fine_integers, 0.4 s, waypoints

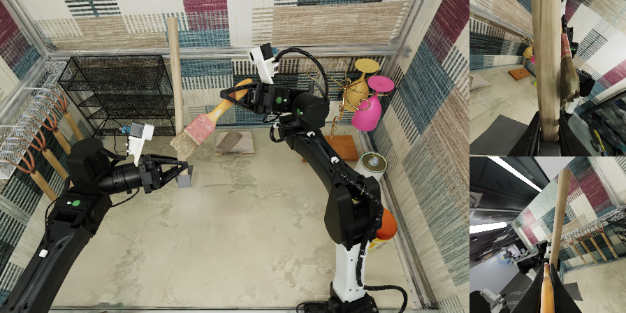R 389 -54 501, -6 95 31, 80 23 -55, 10. L 292 70 393, 24 -96 -12, -75 -27 61, 23. Camera -88 -44 906, 60 -2 -80, -10 -99 -5
38861,-5448,50104,-11349,-6272,-7663,968,29245,6955,39316,16743,-5785,8579,2313

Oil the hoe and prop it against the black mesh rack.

36756,-7872,52483,-10190,-5471,-7640,0,29338,7827,38379,17122,-5904,8761,0
